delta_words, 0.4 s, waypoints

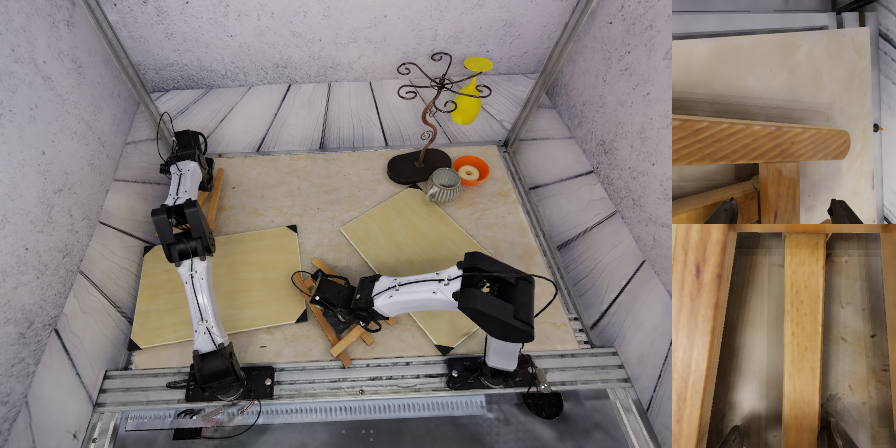R -13 872 309, -24 93 27, 75 0 66, 45. L -448 850 756, -22 82 52, 12 -51 85, 48. Camera 891, -2 83 55, 100 2 0

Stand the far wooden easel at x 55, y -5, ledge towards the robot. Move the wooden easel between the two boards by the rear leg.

R right 4 down 9 away 4 tipaway 0 close 1 L right 3 down 18 near 2 tipnear 2 cw 2 tipright 1 close 1
